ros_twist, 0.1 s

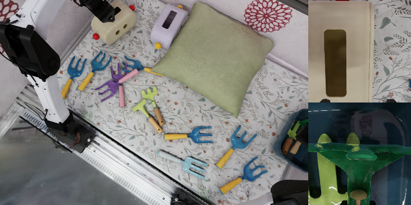R 493 -545 33, 21 -19 -96, -13 -98 16, 18. L 474 415 159, 31 -9 -95, -25 -97 1, 55. Camera 159 -10 756, 17 11 -98, 53 -85 0

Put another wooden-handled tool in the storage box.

right_twist: {linear: {x: 0.000, y: 0.000, z: 0.000}, angular: {x: 0.00, y: 0.00, z: 0.00}}
right_gripper: {position: 0.000}
left_twist: {linear: {x: 0.000, y: 0.000, z: 0.000}, angular: {x: 0.00, y: 0.00, z: 0.00}}
left_gripper: {position: 0.056}
